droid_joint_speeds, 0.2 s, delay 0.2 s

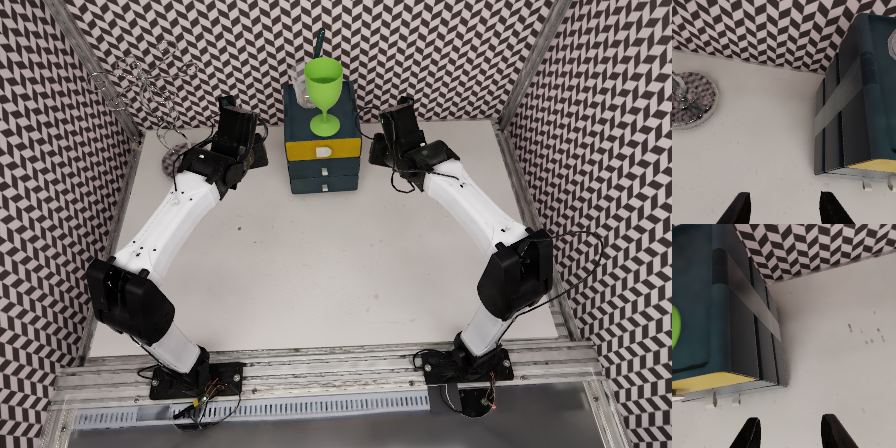R joints 24 96 90 -36 13 30, 448 -143 242, 73 9 -67, -9 -97 -23, 38. L joints -25 93 92 -40 -21 -25, 441 172 269, 77 3 -64, 13 -99 10, 39. Camera -165 7 971, 50 -3 -87, -5 -100 0

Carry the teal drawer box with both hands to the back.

[0.02, -0.03, 0.01, 0.02, 0.04, -0.05, 0.60, -0.05, 0.00, 0.02, 0.06, 0.05, 0.00, 0.60]
